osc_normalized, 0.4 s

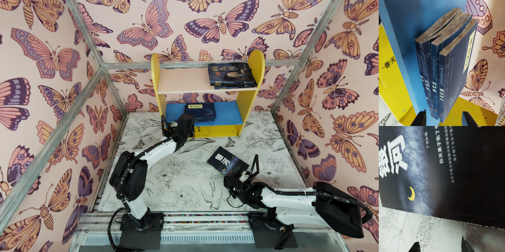R 191 -128 30, 66 21 -72, -58 -48 -67, 35. L 458 66 212, 86 -23 -45, 47 2 88, 34. Camera -126 66 883, 64 1 -77, -1 -100 -2

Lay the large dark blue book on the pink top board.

[0.000, 0.000, 0.000, 0.000, 0.000, 0.000, 0.25, -0.021, -0.003, 0.006, -0.002, 0.005, 0.002, 0.27]
